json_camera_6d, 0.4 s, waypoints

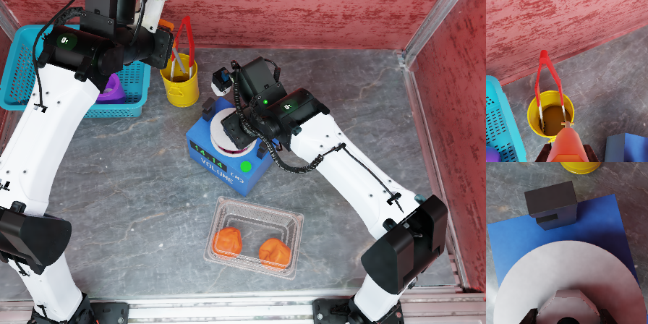R -16 -78 757, -38 -1 92, 75 -59 30, 36. L -152 -240 682, 28 -39 88, 91 40 -11, 18. Camera 851, 6 -39 -92
{"right": {"position": [-0.016, -0.078, 0.757], "rotation": [-0.537, -0.810, -0.234, 0.752, -0.586, 0.303], "gripper": 0.036}, "left": {"position": [-0.152, -0.240, 0.682], "rotation": [0.307, -0.831, -0.464, 0.909, 0.400, -0.115], "gripper": 0.018}}

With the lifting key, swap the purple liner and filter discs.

{"right": {"position": [-0.016, -0.077, 0.761], "rotation": [-0.531, -0.813, -0.237, 0.758, -0.582, 0.295], "gripper": 0.026}, "left": {"position": [-0.168, -0.249, 0.693], "rotation": [0.247, -0.850, -0.466, 0.948, 0.312, -0.066], "gripper": 0.005}}
